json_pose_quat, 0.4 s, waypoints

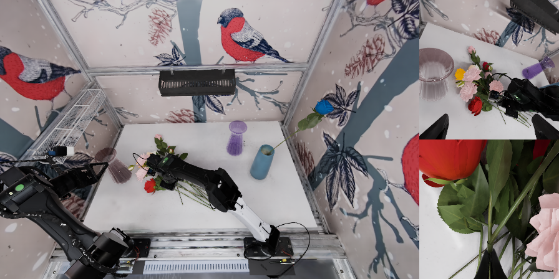R 274 136 53, 15 13 -98, 94 -31 10, 4. L 205 347 336, 82 -33 -47, -9 -88 46, 94. Camera -120 -74 871, 64 1 -77, -1 -100 -2
{"right": {"position": [0.274, 0.136, 0.053], "rotation": [0.008, -0.804, -0.587, -0.098], "gripper": 0.004}, "left": {"position": [0.205, 0.347, 0.336], "rotation": [0.230, 0.854, 0.070, 0.462], "gripper": 0.094}}

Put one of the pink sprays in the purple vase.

{"right": {"position": [0.252, 0.185, 0.160], "rotation": [0.107, -0.749, -0.614, -0.225], "gripper": 0.000}}
